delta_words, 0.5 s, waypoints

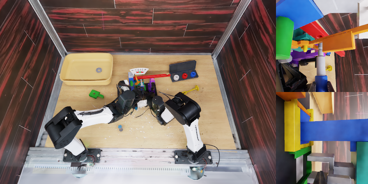R 17 918 521, -53 17 83, -1 -98 20, 0. L 13 811 471, 51 33 80, 49 -87 5, 15. Camera 981, -1 87 49, 100 1 0

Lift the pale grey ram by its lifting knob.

R left 1 down 10 near 1 tipaway 3 ccw 4 tipright 4 L right 1 down 3 near 4 cw 1 close 15
